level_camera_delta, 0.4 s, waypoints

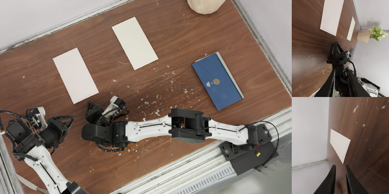R -206 1344 375, -42 45 79, 37 88 -30, 23. L -261 1232 286, 53 57 63, 37 -82 44, 32. Camera 1398, 0 96 29, 100 0 0

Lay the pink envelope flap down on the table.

R506479496502501500501 L500500500500500500501
